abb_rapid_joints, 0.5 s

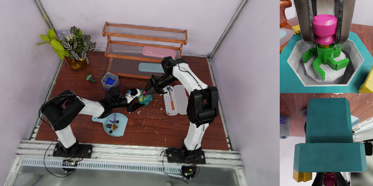R joints 19 107 90 -76 -54 87, 285 -70 180, -28 76 -59, -94 -33 2, 14. L joints -41 102 36 48 28 9, 277 -48 105, 32 -90 -29, -94 -33 0, 58. Camera -135 -40 883, 51 0 -86, 4 -100 2
T_ROB_R: MoveAbsJ [19.3,107.4,90.3,-76.1,-53.7,86.6], vmax, fine, tool0;
T_ROB_R: g_MoveTo 14.4;
T_ROB_L: MoveAbsJ [-40.6,101.9,36.0,47.7,27.9,9.0], vmax, fine, tool0;
T_ROB_L: g_MoveTo 58.2;

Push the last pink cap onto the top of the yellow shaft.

T_ROB_R: MoveAbsJ [19.3,107.4,90.3,-76.2,-53.9,86.6], vmax, fine, tool0;
T_ROB_R: g_MoveTo 32.6;
T_ROB_L: MoveAbsJ [-40.6,101.9,35.9,48.4,27.9,9.1], vmax, fine, tool0;
T_ROB_L: g_MoveTo 17.6;
